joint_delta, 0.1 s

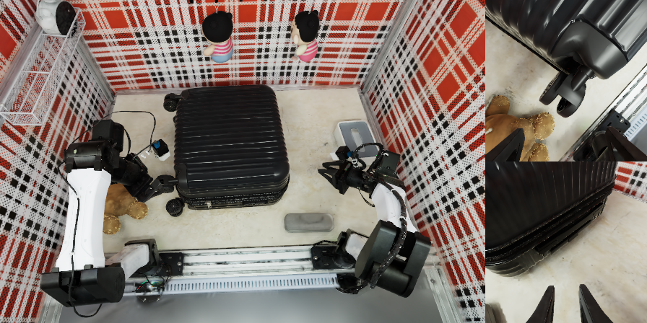R joints -25 61 30 -30 -61 -58, 255 -261 141, 59 69 -42, 76 -65 -2, 26. L joints 3 63 73 -88 17 50, 184 264 234, 22 -28 -94, -76 -65 2, 76. Camera -166 17 930, 50 -1 -86, -4 -100 -1

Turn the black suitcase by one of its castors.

R500500500500502500501 L512491494532515701501
